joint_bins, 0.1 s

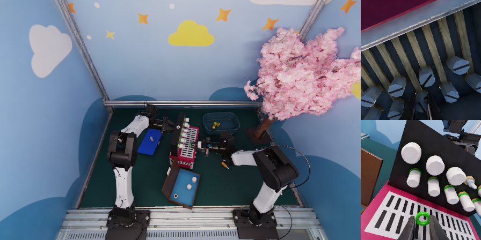R joints 24 102 41 43 -53 -42, 327 -18 146, 23 96 -18, 88 -13 45, 20. L joints -9 122 96 -44 81 -90, 406 67 199, -11 -98 -15, 93 -16 35, 17. Camera -131 65 903, 65 -1 -76, -1 -100 1

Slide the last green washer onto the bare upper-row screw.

127 135 132 142 128 137 38 128 128 128 128 128 128 26
